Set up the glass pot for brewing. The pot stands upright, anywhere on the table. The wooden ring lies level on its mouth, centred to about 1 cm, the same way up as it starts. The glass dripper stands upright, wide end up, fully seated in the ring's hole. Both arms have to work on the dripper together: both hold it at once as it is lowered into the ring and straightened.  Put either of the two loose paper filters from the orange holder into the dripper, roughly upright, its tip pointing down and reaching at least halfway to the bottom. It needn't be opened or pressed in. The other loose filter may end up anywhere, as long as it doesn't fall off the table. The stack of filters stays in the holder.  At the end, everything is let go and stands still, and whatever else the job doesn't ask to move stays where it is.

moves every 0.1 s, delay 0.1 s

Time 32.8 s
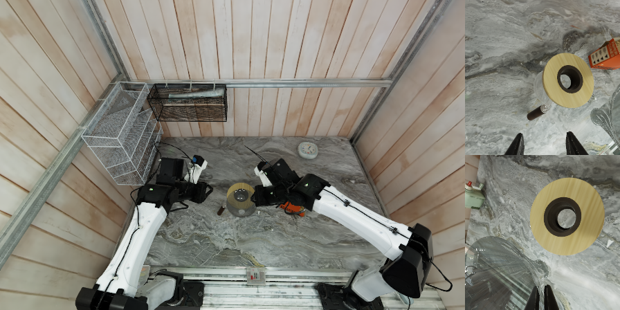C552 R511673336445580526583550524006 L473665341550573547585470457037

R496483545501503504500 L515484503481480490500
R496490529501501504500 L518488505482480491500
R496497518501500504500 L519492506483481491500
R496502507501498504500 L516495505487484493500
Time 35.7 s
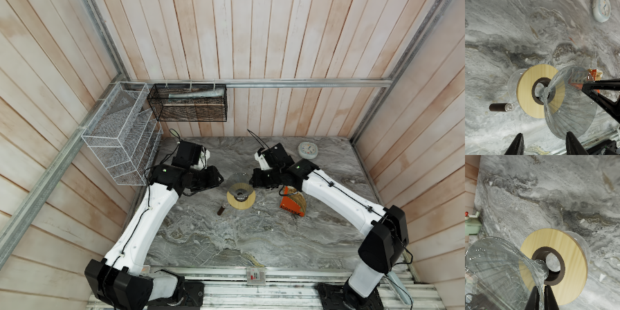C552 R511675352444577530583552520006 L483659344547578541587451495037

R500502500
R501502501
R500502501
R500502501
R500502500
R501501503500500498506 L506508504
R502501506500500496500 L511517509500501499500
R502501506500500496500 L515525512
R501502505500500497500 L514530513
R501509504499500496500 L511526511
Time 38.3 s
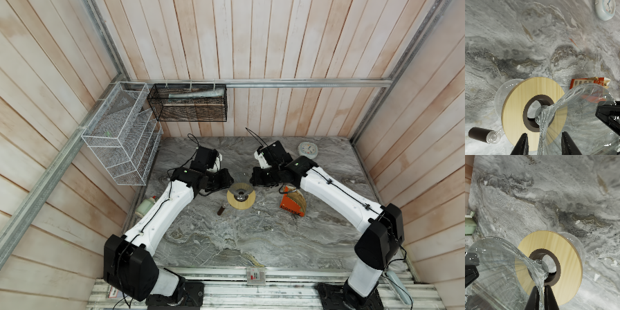C552 R511675353447579530585549520006 L492673351549577541586449494027

L499502500500500500491
L499500500500500500491
L499500500500500500491
L499500500500500500493
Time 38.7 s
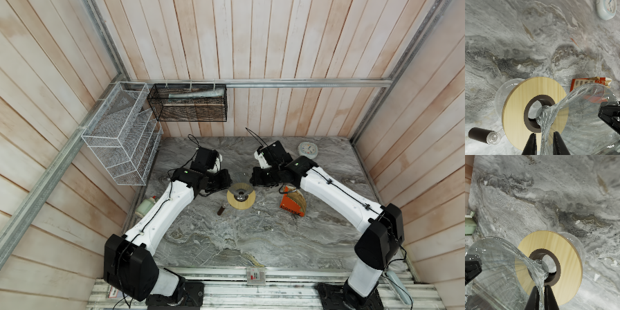C552 R511675353447579530585549520006 L492673351549577540586449494014

L500500500500500500494
L500500499500500500495
L500500499500500500495
L500499500500500500495
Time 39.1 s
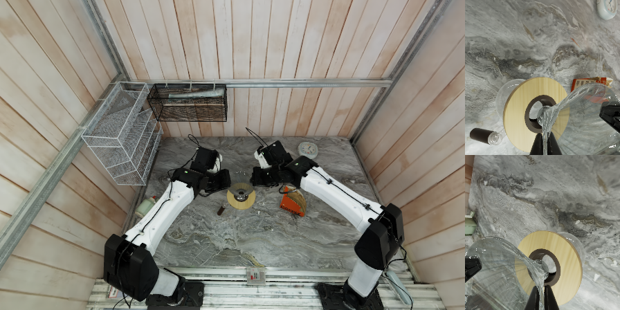C552 R511675353447579530585549520006 L492674351548578541586450493005

L500499500499499499495
L500499499499499499506
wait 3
R499503500 L500502499
R499506500 L499505499
R499509500501501501500 L499508499
R499512500 L499511498500499500500
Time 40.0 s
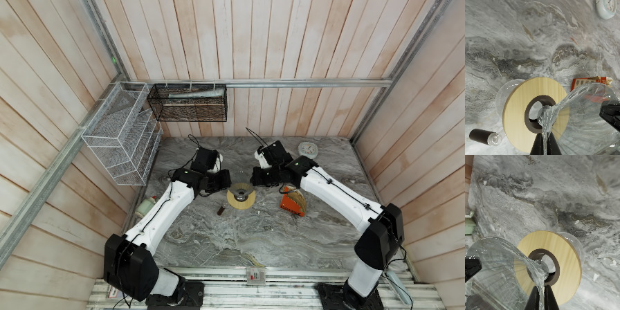C552 R512675353447580529585549520006 L492674351549577541586450493005

R499513501 L499511498
R499511501 L499509499
R499509502 L499507500
R499509503 L499507500
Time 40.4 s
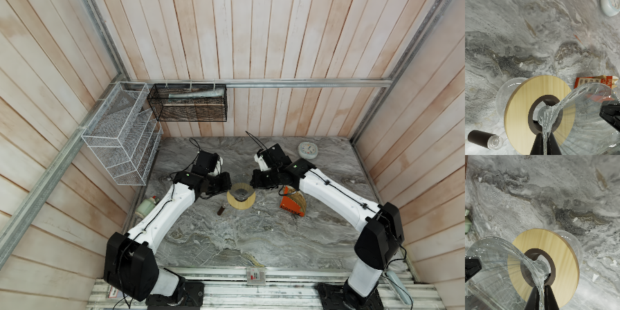C552 R512679353447580528585549520006 L492678351549578540586449494005

R499505503503501501500 L499503501
R500505503503501501500 L499503501
R500506503502501501500 L499505501
R500506503 L499504500
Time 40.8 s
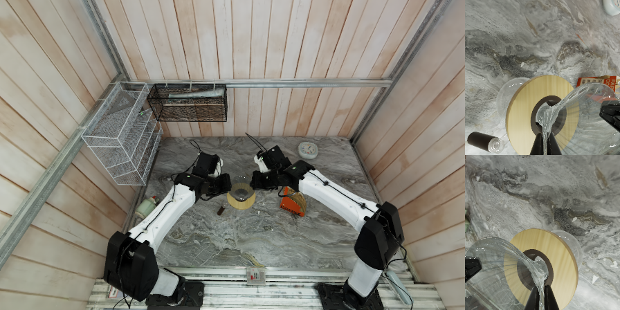C552 R512681353447580528585549520006 L492680351549578540586449494005

R499507503 L499505500
R499509502502501502500 L499506500
R498508502502501502500 L499506500
R499506502 L499503500
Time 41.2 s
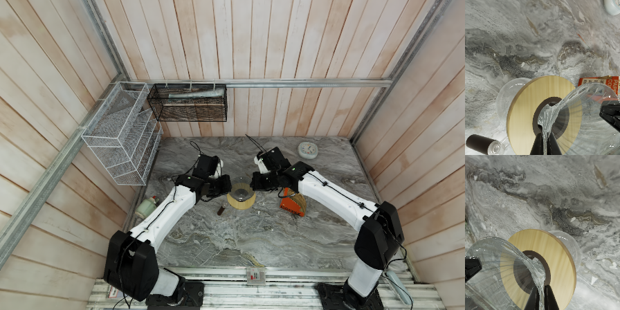C552 R512683353448580529585548520006 L492682351549577540586449494005

R499502502
R499502502
R500502502
R500502502
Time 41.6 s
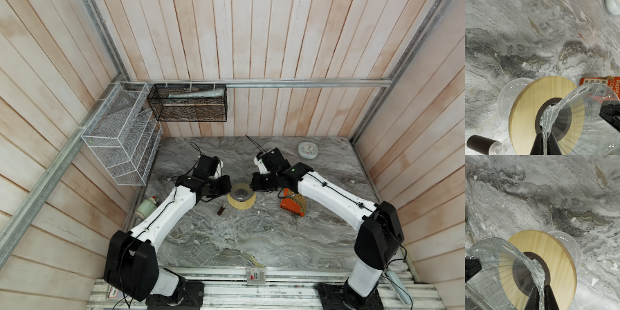C552 R512684353447580529585549520006 L492683351549578540586449494005

R500501502
hold
L500498500
L500498500
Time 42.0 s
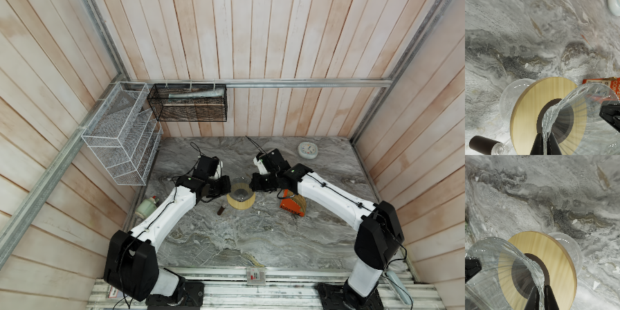C552 R511685353446579530584550521006 L492683351548578541587450494005

L501498499
L501498499
L501498499
L501498499
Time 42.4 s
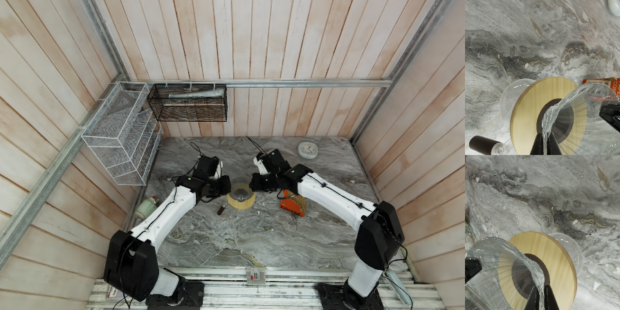C552 R511685354446579530584550521006 L492683351548578541587450494005

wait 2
R501499500500500500533 L500498500500501500533
R501499500500501500533 L500498500500501500533
R501500497500499500519 L500499500501501500519
R501501495
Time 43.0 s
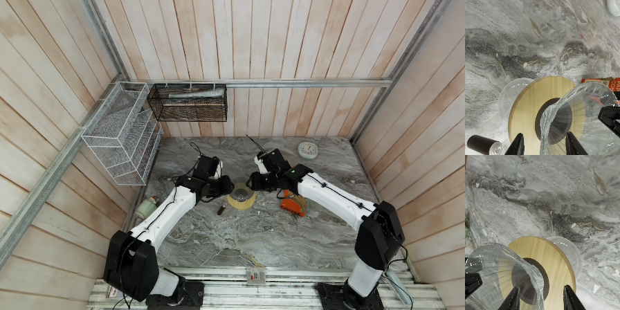C552 R511684355447578532585550519037 L492683351548578541586449494037

R501502495
R500502496
R504495494 L496494497
R509487492 L492487494
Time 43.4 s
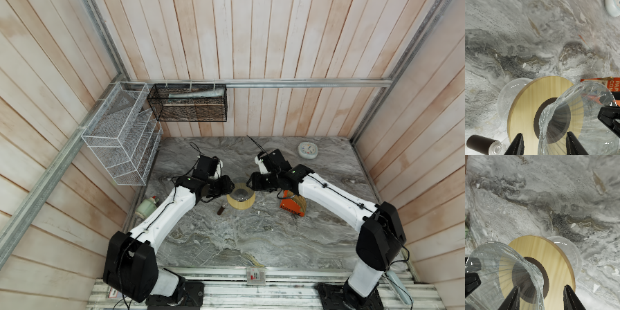C552 R512684354447578533585550519038 L492682351549577541586449494037

R516474488 L486475489
R521465485 L482464486
R527468486501496499500 L480461483505504502500
R531473487504494500500 L479465478509509504500
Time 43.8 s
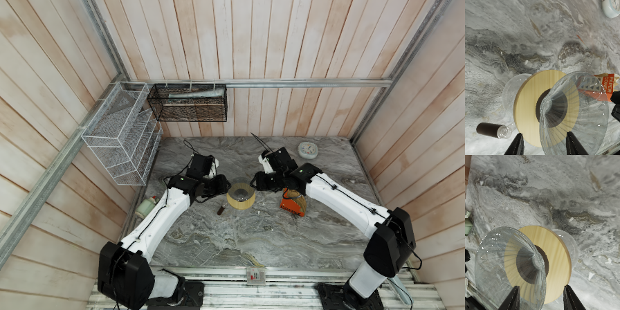C552 R516677351446578532584550520038 L488675348548577542586449494037

R540489488508490500500 L480478476512513507500
R548506486511487499500 L482486477515516508500
R554516487515484499500 L484495478516518509500
R552513491520481501500 L485500479516519509500
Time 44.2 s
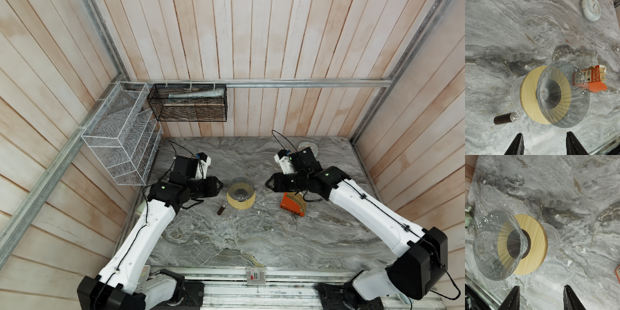C552 R532673347445576536583547528038 L481664341551571549586454477037

R551507494524478503500 L486498481517519509500
R549503495527476504500 L487496482518519509500
R547506494527475504500 L488494481519520509500
R544509492527473504500 L488494481519520509500
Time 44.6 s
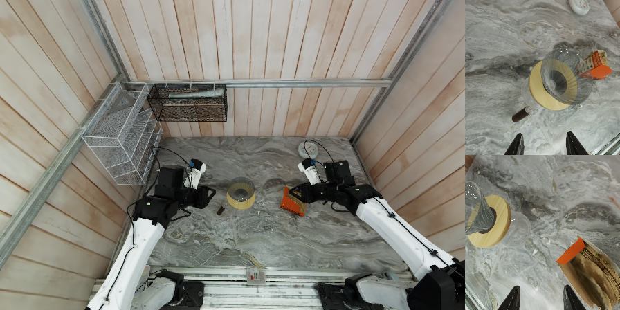C552 R554678343440568542579540546038 L475662335554565554584467456037

R540515490526473504490 L489495481519521509500
R537520489526472504490 L489496481518521509500
R531527487526472504494 L491497481517521508500
R527533487525472505500 L493497481517521508500
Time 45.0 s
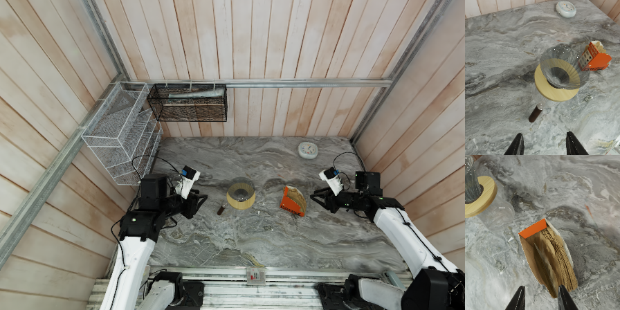C552 R572684341433558547570526567028 L469658330558557558577485439037

R521540487522474505500 L497499483513519506500
R517540487521476506500 L500500486510516504500
R506536487517480506500 L503503491505512502500
R498532489513483507500 L504504495502508500500
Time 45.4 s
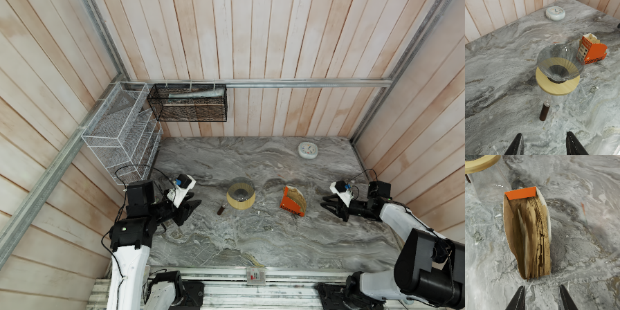C552 R584697339425550544555510583028 L466656325562552559569500428037

R489527492508488507500 L505505497499506499500
R484526496504492507500 L503505499498504499500
R482524498501495507500 L502505499498503499500
R480522500499497507500 L502505500498502498500
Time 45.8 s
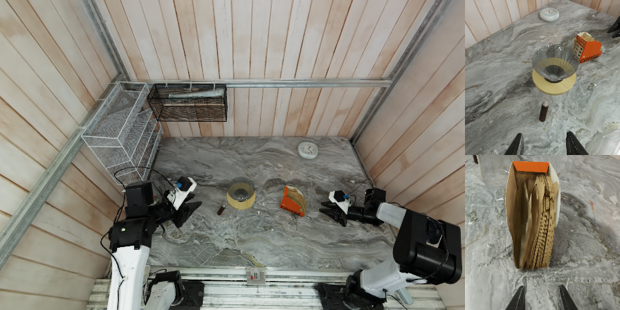C552 R584706338421546541546500589028 L466655324564551557565503424037

R485515499497498508500 L501504500
R489509497496499508500 L501504501
R492504496494499508500 L501502501
R492504494493499509500
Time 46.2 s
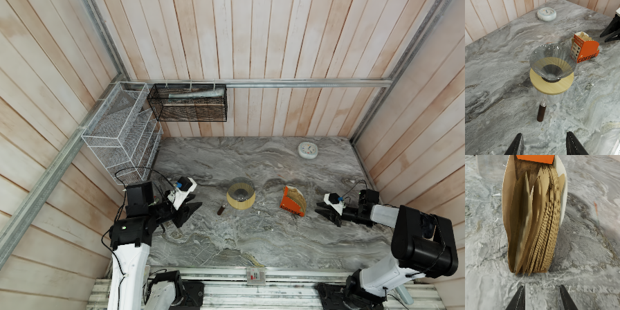C552 R582710340421545542544495589028 L467656324566551555564501423037

R491504492492499509500
R491504491492499509500
R492504492493499507500
R494502493494499505500
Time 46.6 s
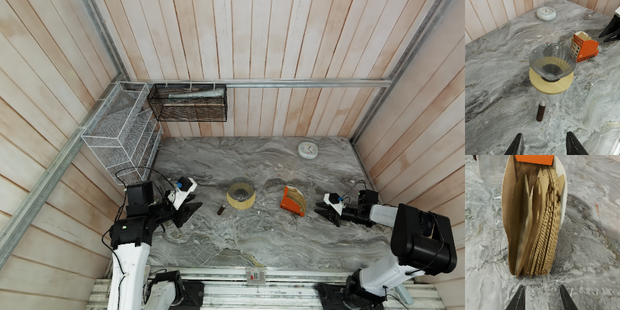C552 R581710340419542541545498590028 L467657324566551555564500423037

R496501495496499503500
R498500497497500502500
hold
hold
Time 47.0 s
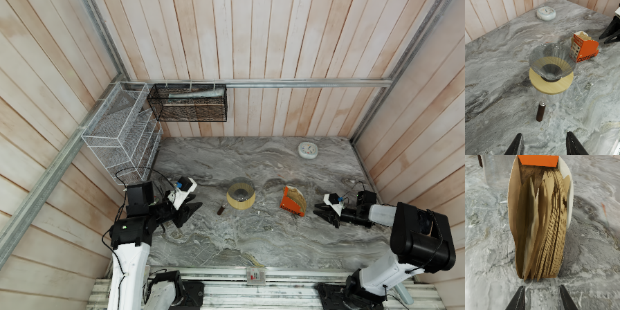C552 R579711339417541539544503590028 L467657324566551555564500423037

hold
R492504502501500499500
R486507505
R485508506
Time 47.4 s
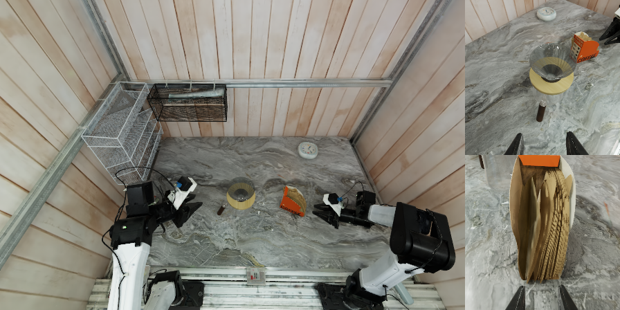C552 R578711338417540538543506590028 L467657324566551555564500423037

R490506511504501498500
R494506514505502497500
R497505512504502497500
R498505511504502497500
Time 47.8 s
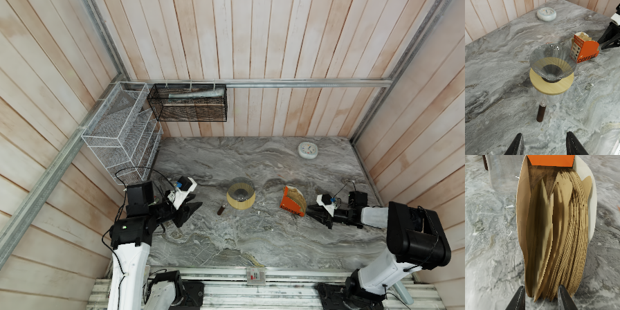C552 R572713338415539536542506591028 L467657324566551555564500423037

R499505511504503496500
R499506510503503496500
R498506510503503496500
R498507512503503495500
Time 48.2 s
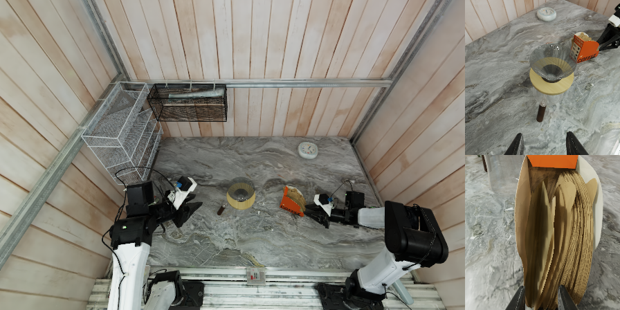C552 R570714339415538536541506591028 L467657324566551555564500423037

R499507512503503495500
R502506511503503495500
R505504510504503495500
R505504508504503495500
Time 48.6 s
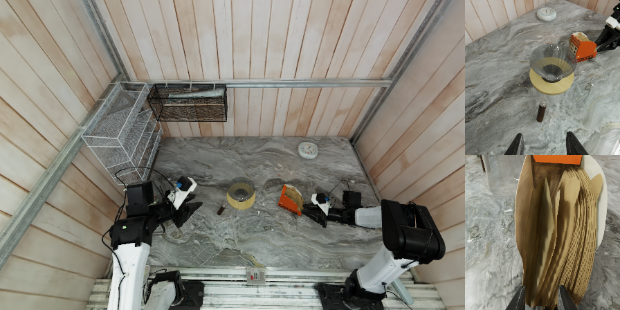C552 R568714340415538536541507591028 L467657324566551555564500423037

R505504508504503495500
R505504508503503495500
R505503507503502496500
R503502505502502497500
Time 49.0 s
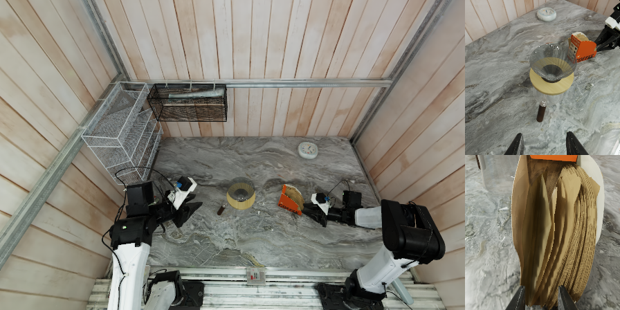C552 R569715341416539538543505590028 L467656324566551555564500423037

R502501503
R501500502
hold
hold
